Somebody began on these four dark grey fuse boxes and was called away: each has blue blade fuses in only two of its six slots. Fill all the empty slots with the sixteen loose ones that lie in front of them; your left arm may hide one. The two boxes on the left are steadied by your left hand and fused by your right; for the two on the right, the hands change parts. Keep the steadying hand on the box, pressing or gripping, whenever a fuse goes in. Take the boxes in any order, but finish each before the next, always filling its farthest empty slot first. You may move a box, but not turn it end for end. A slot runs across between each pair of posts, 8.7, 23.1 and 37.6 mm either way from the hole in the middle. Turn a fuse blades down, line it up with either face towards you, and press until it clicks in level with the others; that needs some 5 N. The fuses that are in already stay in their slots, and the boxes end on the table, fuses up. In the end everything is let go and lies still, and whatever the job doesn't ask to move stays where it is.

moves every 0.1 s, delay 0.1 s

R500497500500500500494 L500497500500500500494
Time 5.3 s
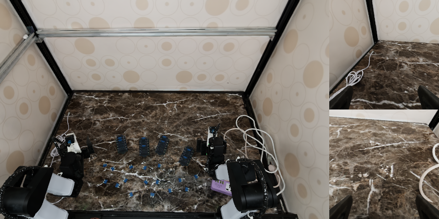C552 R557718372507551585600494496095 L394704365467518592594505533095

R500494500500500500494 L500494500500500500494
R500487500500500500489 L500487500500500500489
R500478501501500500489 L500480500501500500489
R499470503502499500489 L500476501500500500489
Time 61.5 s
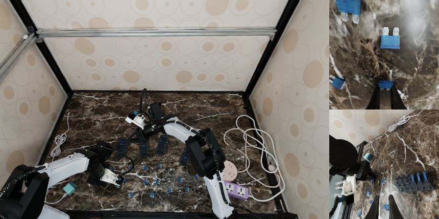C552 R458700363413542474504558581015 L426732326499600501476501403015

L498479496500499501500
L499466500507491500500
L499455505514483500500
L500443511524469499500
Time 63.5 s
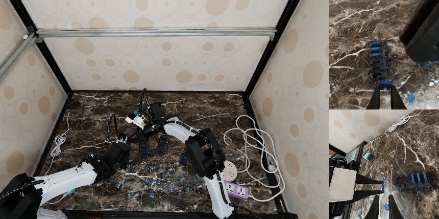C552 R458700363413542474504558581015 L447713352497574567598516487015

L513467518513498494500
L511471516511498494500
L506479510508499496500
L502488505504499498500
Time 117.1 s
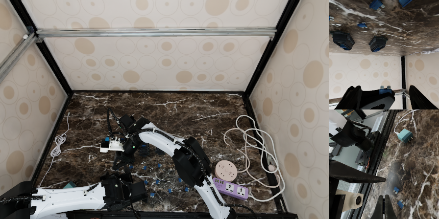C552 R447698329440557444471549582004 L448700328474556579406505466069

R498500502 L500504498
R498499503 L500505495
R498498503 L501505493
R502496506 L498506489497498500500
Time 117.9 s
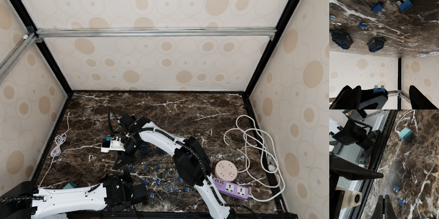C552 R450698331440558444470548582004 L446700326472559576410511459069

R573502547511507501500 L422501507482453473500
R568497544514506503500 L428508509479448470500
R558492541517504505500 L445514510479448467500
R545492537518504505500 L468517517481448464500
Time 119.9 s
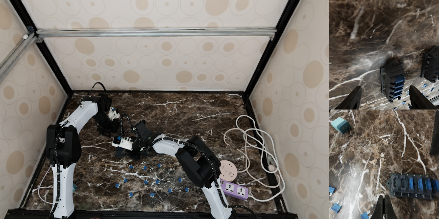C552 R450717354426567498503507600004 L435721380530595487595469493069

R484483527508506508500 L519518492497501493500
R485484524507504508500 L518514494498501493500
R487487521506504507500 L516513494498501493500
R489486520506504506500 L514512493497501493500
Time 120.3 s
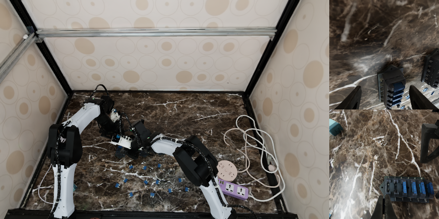C552 R448718357425566501506505600004 L437724379530595487595469494069

R490484519506503506500 L514509493497502493500
R490482519506503507500 L514508493497502493500
R490482518506503507500 L513508492497502493500
R490483517505503506500 L513508492497502493500
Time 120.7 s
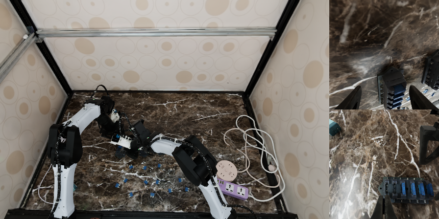C552 R447718358425566502507505600004 L437725379530594488595469494069

R492485515505503506500 L512507493497502494500
R494489511504502504500 L509504496498501495500
R498495507502502502500 L505502498499501497500
R500498504
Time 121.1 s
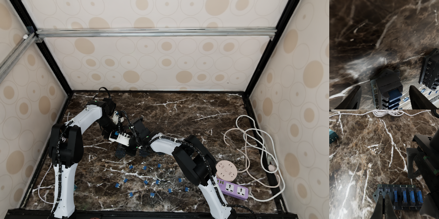C552 R444715361422562506508501600004 L440727378535593485593464495069

R501499503
hold
hold
hold
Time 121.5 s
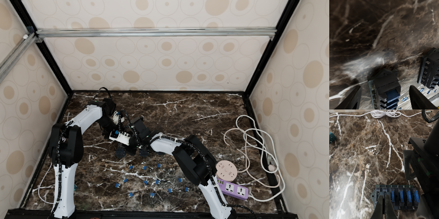C552 R445714362422562507509500600004 L441727378536592485593463494069

hold
hold
L500502500500500501494
L501504500500500501494
R500501499 L502506501500500501489
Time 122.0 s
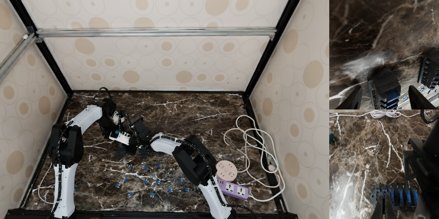C552 R445714362422562507509500600004 L441727377536592485593463494066

R499501499 L503508501500501501489
R497502500 L503506501500501501489
R496503501 L502504501501500500489
R494504501 L501501502501500500489
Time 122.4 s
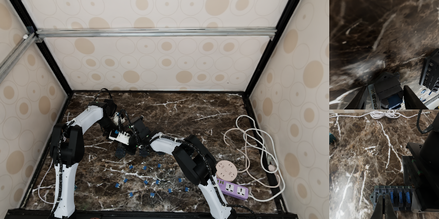C552 R444714363422562507510500600004 L441728377536592484593463494051

R494504501 L501500502501500500489
R494504501 L501500502501500501494
R495504500 L501500502501500501494
R497504499 L501500502501500501494
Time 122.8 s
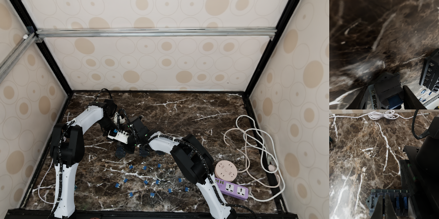C552 R442715365421561508510500600004 L441729377536592483593463494049

R498504498 L501500502501500501504
R498503497 L501500502
R499503496 L500500502
R499503496 L501500502
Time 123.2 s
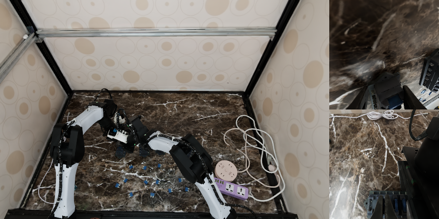C552 R442715365421561508510500599004 L441729377536592483593463494049

R500503496 L501500502
R500503496 L500500502
R499503496 L500500502
R499502496 L498500502
R499501497 L498500502
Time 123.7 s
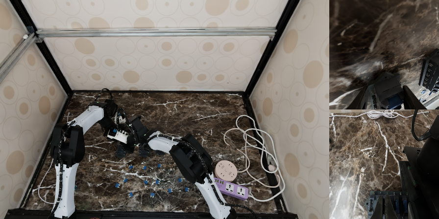C552 R442716365422562508510500599004 L442729377535592484593463493049

L498500502
L498500502
L498500502
L499500502
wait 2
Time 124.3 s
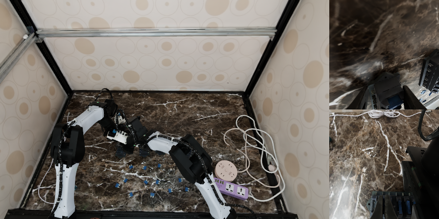C552 R441716364422562507510501600004 L442729377535592484593463493049

hold
R501500500
R501500499
R502500499500501500500
R502500498
R502500497
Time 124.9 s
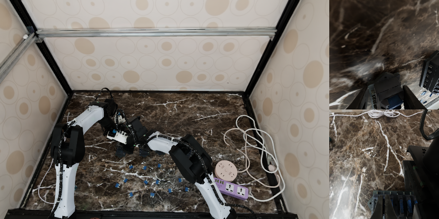C552 R441716364422562507510501599004 L442728378535593485593464493049

R502500497
R502499497
R502499496
R502500496
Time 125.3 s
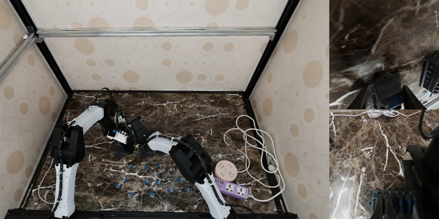C552 R442716364422563508511501599004 L442728378535593485593464493049

R501498497
R499494499
R498491500
R498491501
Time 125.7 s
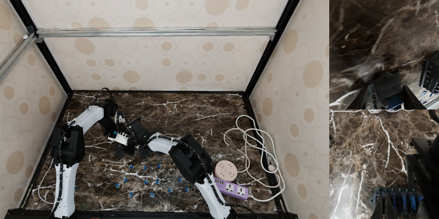C552 R442718363423564507511502599004 L442728378535593485593464493049

R499492501
R499492501
R500492501
R500494501
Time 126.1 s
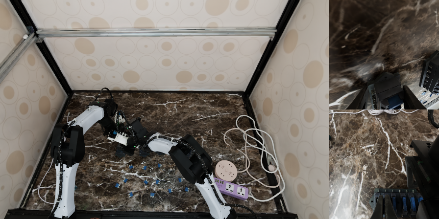C552 R442717363423563507511501599004 L442728378535593485593464493049

R500497500
hold
R501503500
R501503500
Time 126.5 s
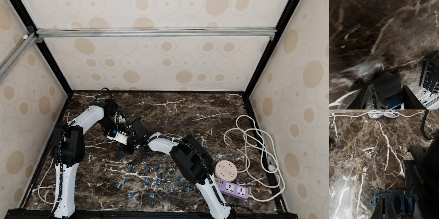C552 R442715364422562508511501599004 L442728378535592485593464493049

R501503500
R501502500
R500502500
R500502500
R500502500
R500502500
R500502500
R500502500
R500502501
R500502502499501499500
R500502503
R499502504
R499502504
R499501504
R498502504
R498502504
R499503503
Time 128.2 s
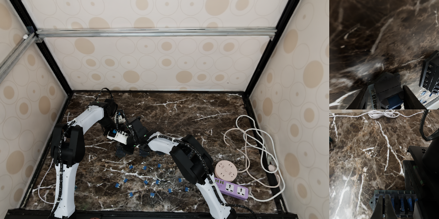C552 R442715364422562508511501599004 L442728378535592485593464493049

R500507501
R501509500
R501508499
R501505500
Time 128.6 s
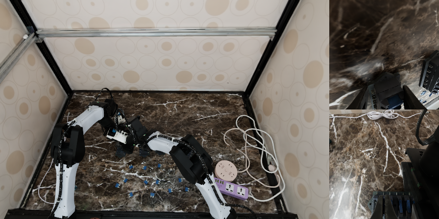C552 R441715364422562508511501599004 L442728378535592484593464493049

hold
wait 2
R501505500499500500500
R503510500
R502515499498500499500
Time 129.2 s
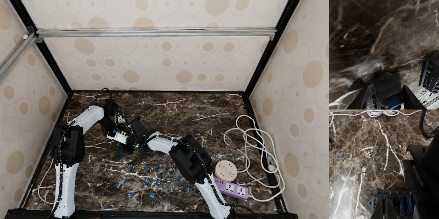C552 R442716364423563508511502599004 L442728378535592484593464493049

R503518498498500498500
R506524496496500496500
R509528493495501494500
R512526493495501493500
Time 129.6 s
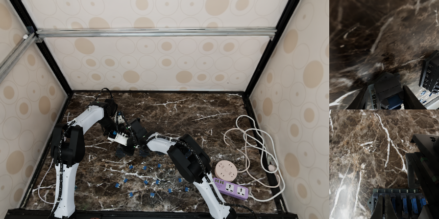C552 R442720364424565506511503599004 L442728378535592484593464493049

R514527492494501492500
R507514496497501497500
R500500500500500501500
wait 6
R501502499
R501502499
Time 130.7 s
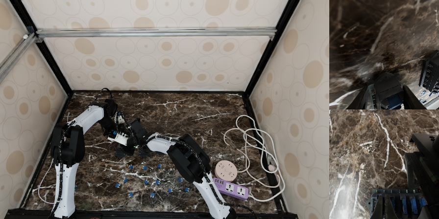C552 R442720364424565507512503599004 L442728378535592484593464493049

R502503498
R501502498
R501502498
R502502498
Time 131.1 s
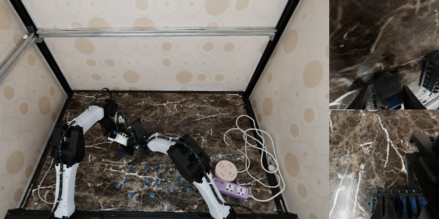C552 R442721364423564507511503599004 L442728378535592484593464493049

R502502499
R520539483491501487500
R539577468482502475500
R556599462478504466500
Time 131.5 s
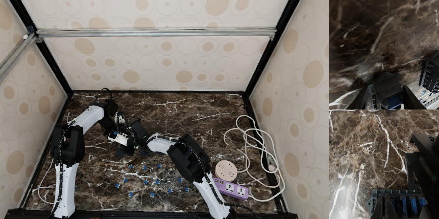C552 R442721364423563507511503599004 L442728378535592484593464493049

R574618457474507458500
R585630442468506452500
R595641425462505446500
R593637433465506447500
R592635440467507448500
R593636436466506448500
R592636431465505448500
R592636432465505447500
R592636434465506447500
R561596457476504464500
R530556480487503480500
R512526491494501490500
